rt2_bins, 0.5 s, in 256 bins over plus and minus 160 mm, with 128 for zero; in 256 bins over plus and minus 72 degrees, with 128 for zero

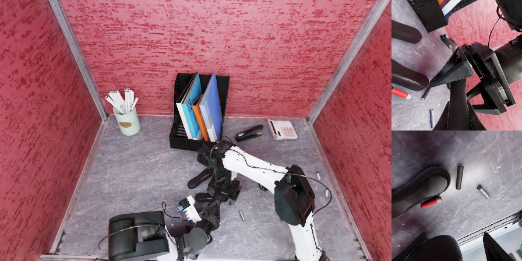R 233 -45 96, -25 -12 -96, -44 -87 23, 73. L 199 -6 121, 86 -51 -10, -9 -33 94, 20. Camera -111 81 910, 65 -1 -76, -1 -100 1

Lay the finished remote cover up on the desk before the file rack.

0 127 128 127 130 127 128 103 128 128 128 115 136 130 255
